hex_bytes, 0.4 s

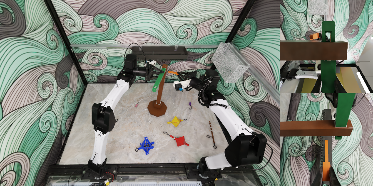R 237 499 582, -63 9 77, -2 -99 10, 11. L 125 473 556, 99 0 -14, 0 -100 2, 20. Camera 876, 0 76 65, 100 -1 0

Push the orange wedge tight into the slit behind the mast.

7FD8058067E88067FAFFF800800800800800800FFF
